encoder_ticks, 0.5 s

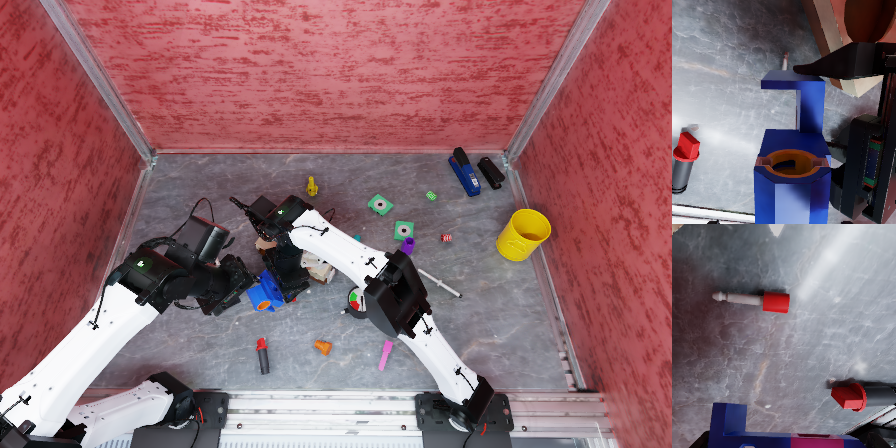R joints 51 137 130 -82 -21 111, 252 93 97, -27 21 -94, -85 -51 13, 64. L joints -30 66 65 -65 11 -68, 203 151 204, 25 -35 -90, 53 -73 43, 54. Camera -83 -38 924, 52 1 -85, 1 -100 -1
2625,3611,3524,1117,1813,3312,64,1711,2795,2787,1304,2172,1275,54

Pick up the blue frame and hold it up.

2625,3611,3524,1117,1813,3312,22,1700,2805,2744,1377,2166,1258,55
